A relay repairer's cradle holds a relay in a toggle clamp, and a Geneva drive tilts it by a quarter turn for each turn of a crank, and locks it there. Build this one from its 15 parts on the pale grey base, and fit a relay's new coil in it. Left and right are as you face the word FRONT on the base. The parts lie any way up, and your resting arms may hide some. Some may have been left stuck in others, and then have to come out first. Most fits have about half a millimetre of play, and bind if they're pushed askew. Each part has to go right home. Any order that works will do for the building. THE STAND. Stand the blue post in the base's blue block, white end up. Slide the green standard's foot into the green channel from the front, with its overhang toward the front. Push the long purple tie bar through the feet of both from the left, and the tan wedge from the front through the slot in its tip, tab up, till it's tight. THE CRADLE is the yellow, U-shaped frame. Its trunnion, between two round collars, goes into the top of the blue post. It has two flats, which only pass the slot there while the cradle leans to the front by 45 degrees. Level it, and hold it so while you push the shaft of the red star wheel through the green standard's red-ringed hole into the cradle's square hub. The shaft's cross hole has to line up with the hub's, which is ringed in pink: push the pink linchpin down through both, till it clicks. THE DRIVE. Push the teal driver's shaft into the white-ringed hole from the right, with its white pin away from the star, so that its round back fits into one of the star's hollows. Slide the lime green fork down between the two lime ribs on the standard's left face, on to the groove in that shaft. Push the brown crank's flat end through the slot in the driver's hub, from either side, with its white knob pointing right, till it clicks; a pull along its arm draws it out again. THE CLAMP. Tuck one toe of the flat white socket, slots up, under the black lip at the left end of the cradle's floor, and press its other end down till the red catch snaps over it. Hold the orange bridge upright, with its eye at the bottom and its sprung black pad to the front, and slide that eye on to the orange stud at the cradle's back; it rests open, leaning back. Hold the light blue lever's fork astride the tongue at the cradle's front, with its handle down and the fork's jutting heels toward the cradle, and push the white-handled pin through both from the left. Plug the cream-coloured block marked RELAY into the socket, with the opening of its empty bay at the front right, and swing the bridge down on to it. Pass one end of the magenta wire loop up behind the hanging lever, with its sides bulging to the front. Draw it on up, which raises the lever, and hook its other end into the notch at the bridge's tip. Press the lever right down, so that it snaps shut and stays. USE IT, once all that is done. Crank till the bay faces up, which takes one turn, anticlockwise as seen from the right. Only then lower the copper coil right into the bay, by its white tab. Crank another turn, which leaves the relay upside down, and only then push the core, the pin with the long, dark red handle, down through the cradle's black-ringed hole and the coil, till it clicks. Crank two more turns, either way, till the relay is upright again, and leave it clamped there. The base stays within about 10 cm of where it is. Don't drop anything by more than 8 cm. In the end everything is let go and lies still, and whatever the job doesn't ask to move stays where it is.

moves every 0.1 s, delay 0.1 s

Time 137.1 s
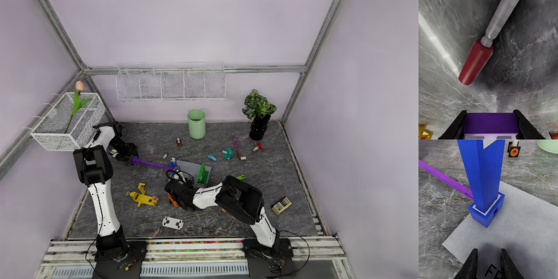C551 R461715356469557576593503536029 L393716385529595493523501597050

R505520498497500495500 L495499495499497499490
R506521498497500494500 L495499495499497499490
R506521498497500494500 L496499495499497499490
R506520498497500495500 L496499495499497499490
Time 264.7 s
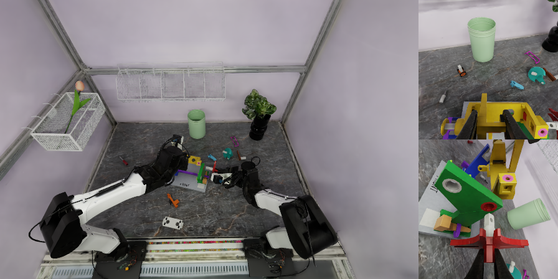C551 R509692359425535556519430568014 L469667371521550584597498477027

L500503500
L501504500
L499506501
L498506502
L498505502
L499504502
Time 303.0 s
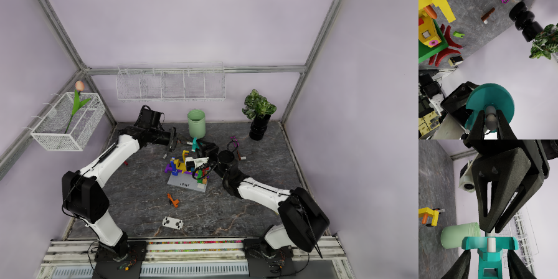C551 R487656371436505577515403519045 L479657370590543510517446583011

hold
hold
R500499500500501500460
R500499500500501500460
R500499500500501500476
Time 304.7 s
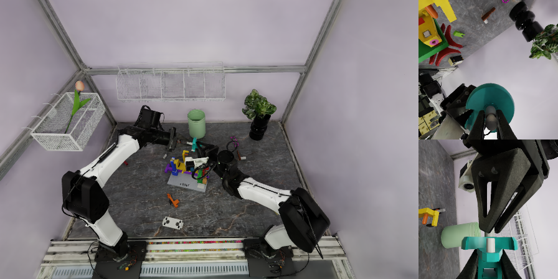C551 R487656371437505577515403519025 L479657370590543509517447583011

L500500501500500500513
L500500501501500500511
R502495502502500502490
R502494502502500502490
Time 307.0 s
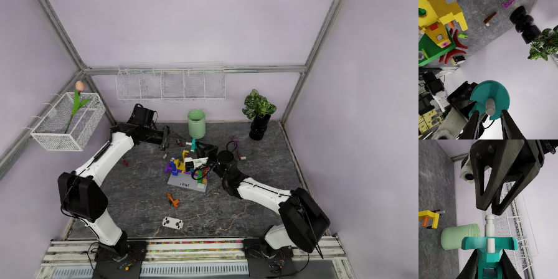C551 R486655371435505576515403519025 L472655370590544509517448584023

R501502500 L499495498
R500502500
R500502500
R500502500 L500502501
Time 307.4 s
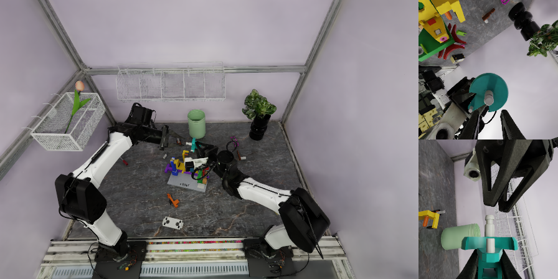C551 R486655371435505576515403519025 L472653369590543509517447583023

R501502501 L500502501
R501502501 L500502501
L500502501
L500502501
L500502501
L500502501
L500502501
R507509493494501499490 L500501499503502504500
R514517486487501497490 L500499497507504507500
R522524478483501497490 L498499497510505510500
R527522474483501498490 L496505498511506511500
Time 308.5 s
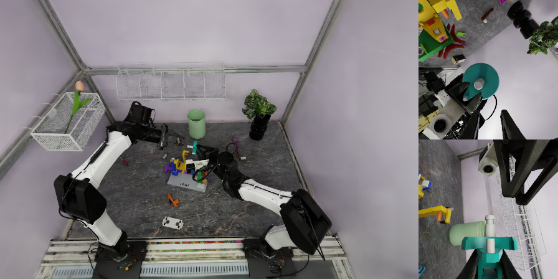C551 R488660368436512576513404526025 L471651369589544510519443580023

R529525474483501499490 L494512498510506512500
R521523481486501499490 L496515498507505511500
R520524480486500499490 L493516499507504511500
R520525476485500500490 L491515500509505511500
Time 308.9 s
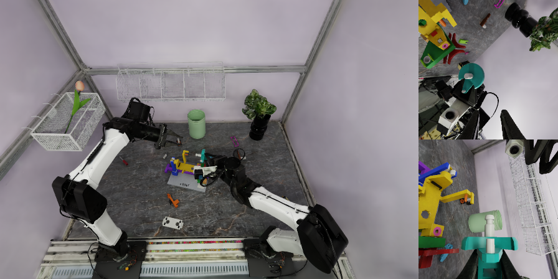C551 R497667362439524576513409539025 L469650369586550511528436572023

R525526472484500500490 L488514501511505512500
R518517478488499501490 L491511501508504509500
R518518479488499501490 L488512500509504510500
R520523477486499500490 L485511499511504510500
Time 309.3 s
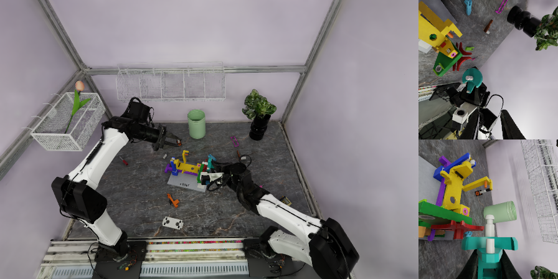C551 R504674356441534573514415550025 L467651368583555511537432563023

R524527473484500500490 L483511498513505511500
R517532471483500501490 L478514494515506513500
R509538471481501501490 L474517490517508515500
R503532478485500501490 L478516491513506513500
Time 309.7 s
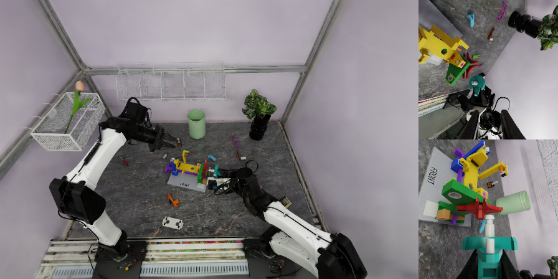C551 R512682349443543570516422561025 L462654368578560514546428553023

R487525488489499501490 L476516491514507513500
R472518496494498501490 L474519491516508514500
R472511499497498501490 L478517492513506512500
R483498503501500503490 L475516494516507513500
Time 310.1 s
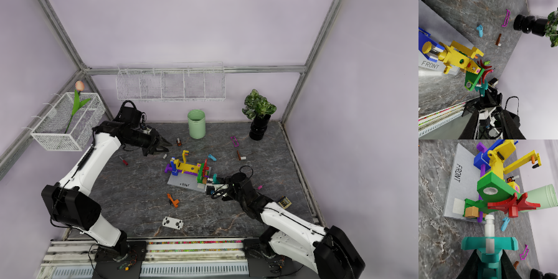C551 R509694344444555562513432572025 L455657366573566518556427539023

R492481507506502506490 L473515496519508513500
R493479507506501506490 L466520494522509515500
R494482504505500504490 L463520493523510517500
R494485502504499503490 L463519493524511517500
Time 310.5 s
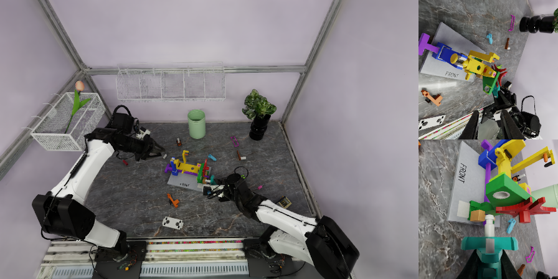C551 R507696345445555563514432572025 L447661363567570524566429524023

R494485502504498503490 L464519494525512518500
R494486502504499503490 L464520495524512518500
R495487502503499503490 L465520495524512518500
R496491502502499502490 L466519496524512518500
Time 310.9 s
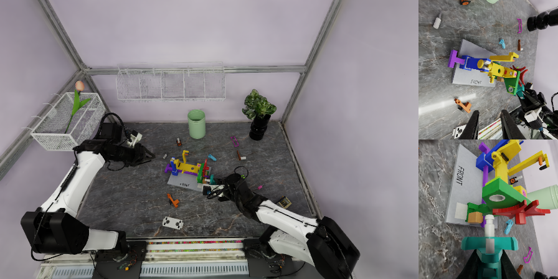C551 R506694345444553564515431571025 L435666360560573533577436503023

R498495501 L467518495524512518500
L468516496524512518500
L470514497524512518500
L480510500518510514500
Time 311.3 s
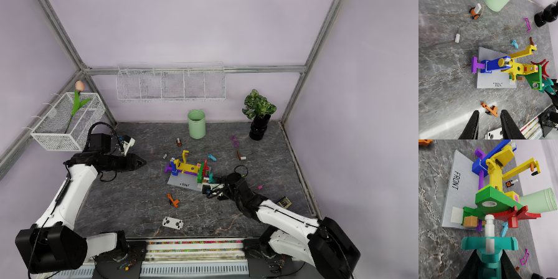C551 R505692346443551564516430570025 L425671357553573543584449483023

L483509500518510514500
L485508501518510513500
L486508499515508511500
L488505500515508511500
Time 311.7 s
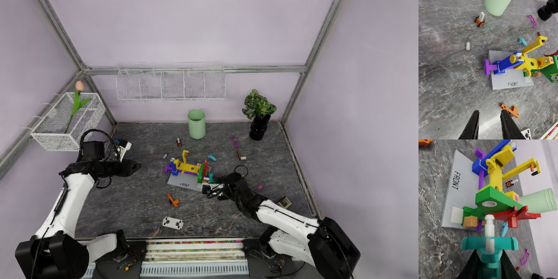C551 R505692346443551564516430570025 L420673356549571551587463469023

L490504501515508510500
L491505500514508509500
L494503501512507507500
L495502502513507508500
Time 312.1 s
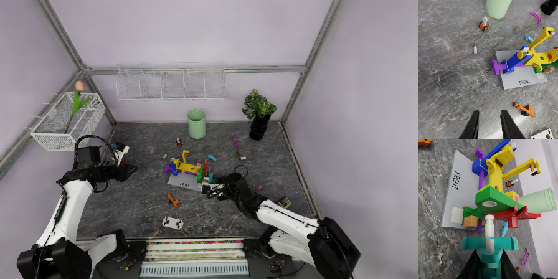C551 R505692346443551564516430570025 L416674355545568557588475460023

L495502501515508510500
L495503500515507509500
L496501501514507509500
L498500502514507509500
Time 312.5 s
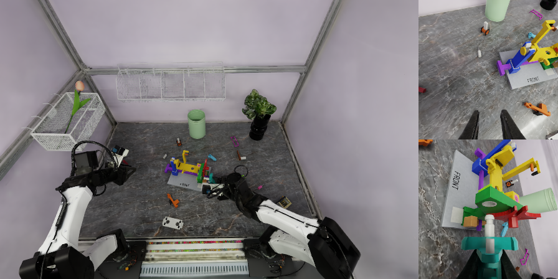C551 R505692346443551564516430570025 L414674354543565563587488452023

L499500503510506507500
L500500502507504504500
L500500503504502502500
L501502502
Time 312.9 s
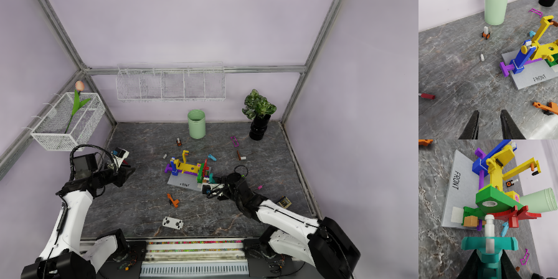C551 R505692346443551564516430570025 L414674354542562566585498448023

L501502501
L501503501
L501502501
hold
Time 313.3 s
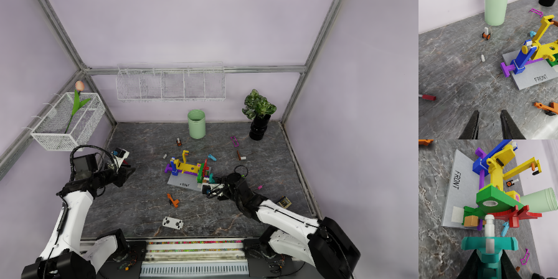C551 R505692346443552564516430570025 L414674354542561567585499447023

hold
hold
hold
hold
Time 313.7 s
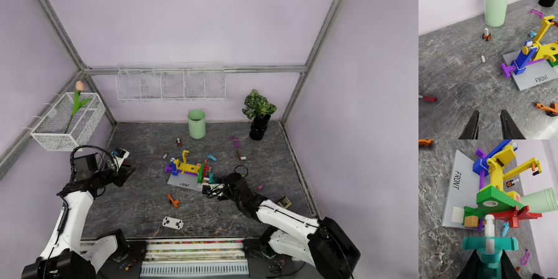C551 R505692346443552564516430570025 L414674354542561567585499447023

R498498501501500501490
R495496502
R493495502
R491494502502500502490
R492498501
R494502501500501501490
R496501502
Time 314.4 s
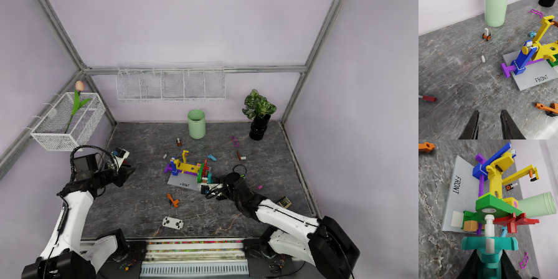C551 R503691345441551563515430570025 L414674354542561567585499447023

R497500503
R498499503
R498499503
R498499503
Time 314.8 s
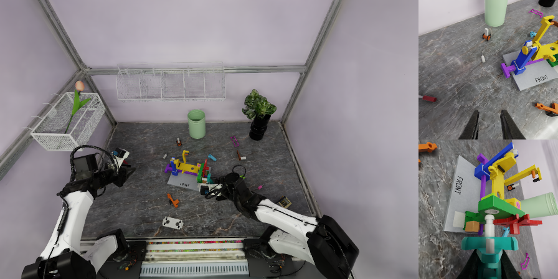C551 R503691345441551563514430570025 L414674354542561567585499447023

R498499503
R499499502
R500499502
R500499501
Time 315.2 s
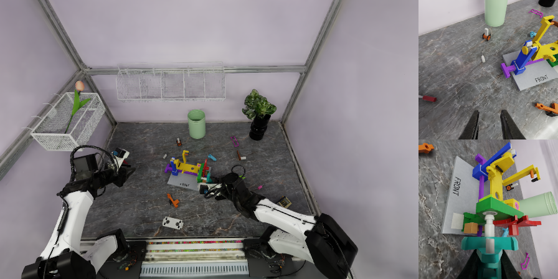C551 R502691346442550564516430570025 L414674354542561567585499447023

hold
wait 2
R498500501
R496499502501500500490
R495498502
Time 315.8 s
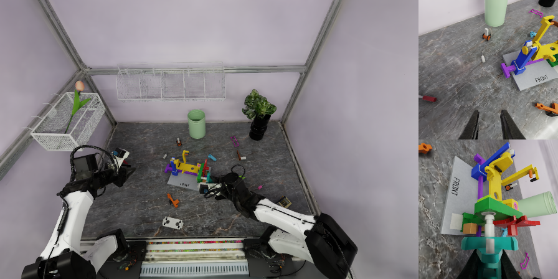C551 R502691346442550564517430570025 L414674354542561567585499447023

R494497502
R495496502
R494497502
R498499501
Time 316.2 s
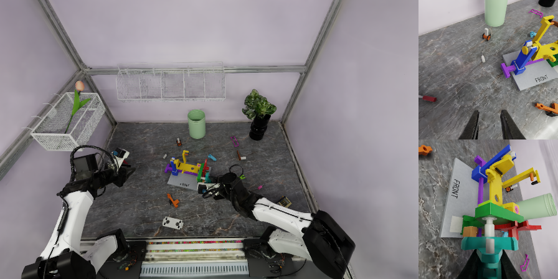C551 R501691346442550564516430569025 L414674354542561567585499447023

R500500500500500500490
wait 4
R496499502
R492497503501501500490
R488496504
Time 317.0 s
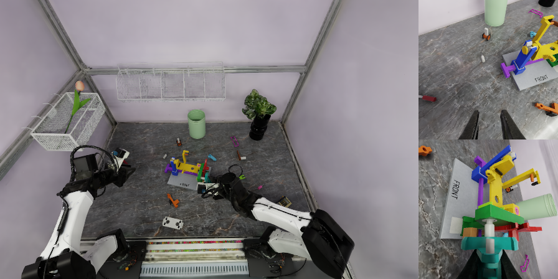C551 R500691346442550564516430569025 L414674354542561567585499447023

R488496504
R491496503
R492496503
R492496503
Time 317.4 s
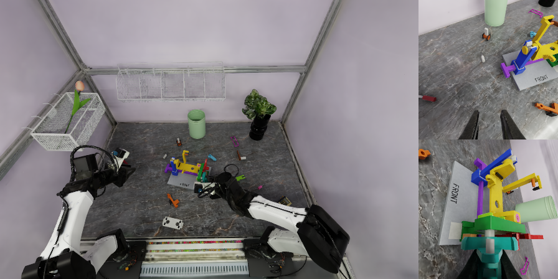C551 R497691347443550565516429569025 L414674354542561567585499447023

R491496503
R492497503
R495498502500501501490
R497500501
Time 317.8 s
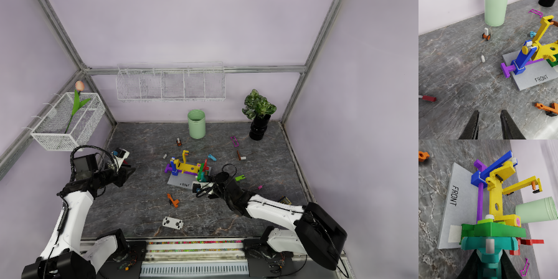C551 R496691347443550565516429569025 L414674354542561567585499447023

R497499502
R497499501
R497499502
R497499502
R497500501
R497499501
R497499502
R497500501
R497499502
R497499502
R497499501
R497499501
R497500501
R499500501500500500524
R501501500500500500524
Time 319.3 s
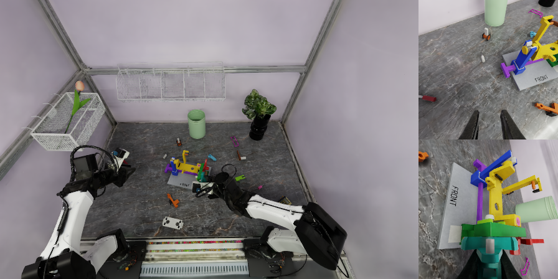C551 R496691347443550565517430569026 L414674354542561567585499447023

R504501495499500499521
R509502490498500498500
R514499484498500497500
R518498479497500497500
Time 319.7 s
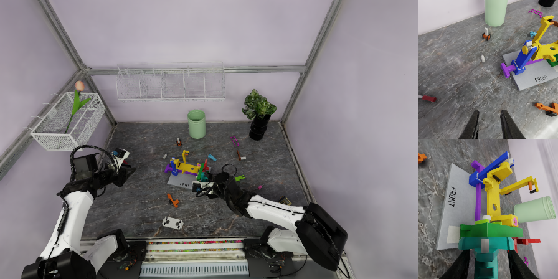C551 R496689347443549566518429568047 L414674354542561567585499447023

R522502476496501495500
R525508475494501494500
R514519468487502494500
R501527461480502495500
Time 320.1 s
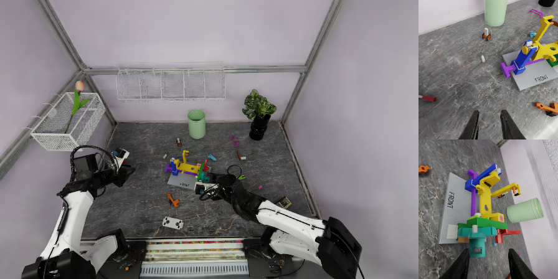C551 R499682342441545567521428566047 L414674354542561567585499447023

R496531464480501495500
R492530470479503496500
R488530474479504497500
R484531474479503497500
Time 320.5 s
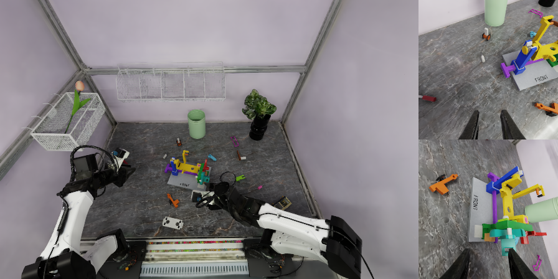C551 R494687331440556557519440578047 L414674354542561567585499447023

R482531472479502498500
R482529472479502499500
R481527472479502499500
R480526471478501499500
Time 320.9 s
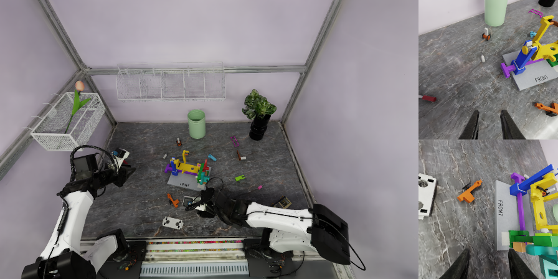C551 R486695323440565546519456588047 L414674354542561567585499447023

R479527469477500499500
R481526468478499499500
R481526468478499500500
R481522470480499500500
